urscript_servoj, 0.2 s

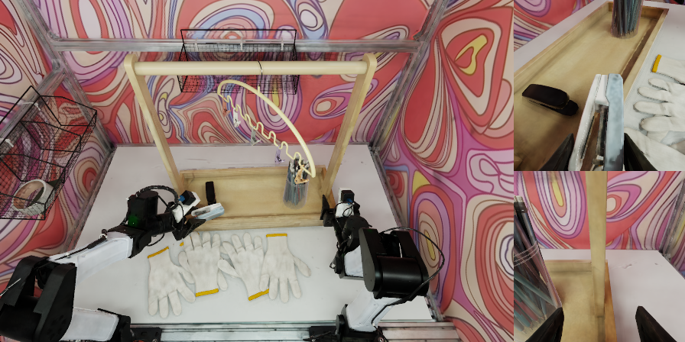R joints -4 96 15 75 -8 -1, 386 -316 118, 100 4 -9, 4 -100 0, 69. L joints -15 81 35 8 34 28, 329 123 109, 50 -70 -51, -83 -55 -6, 44. Camera -133 -62 884, 64 0 -77, -1 -100 0
servoj([-0.0783, 1.6732, 0.2682, 1.3139, -0.1315, -0.0139]) # right
rq_move(64) # right
servoj([-0.2652, 1.4100, 0.6183, 0.1396, 0.5957, 0.4821]) # left
rq_move(133) # left

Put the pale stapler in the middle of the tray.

rq_move(62) # right
servoj([-0.3466, 1.5286, 0.7699, 0.1439, 0.5279, 0.4416]) # left
rq_move(255) # left
